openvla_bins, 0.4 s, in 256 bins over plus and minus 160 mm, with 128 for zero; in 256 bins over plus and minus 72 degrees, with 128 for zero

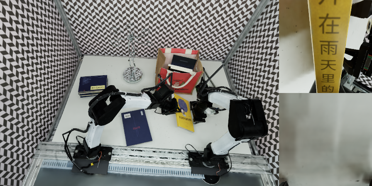R 331 138 929, -7 56 83, 0 83 -56, 84. L 222 104 871, 77 38 52, 64 -42 -64, 12. Camera 867, 0 -55 -83

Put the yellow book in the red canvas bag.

142 109 91 138 110 112 212 119 125 116 125 129 129 0
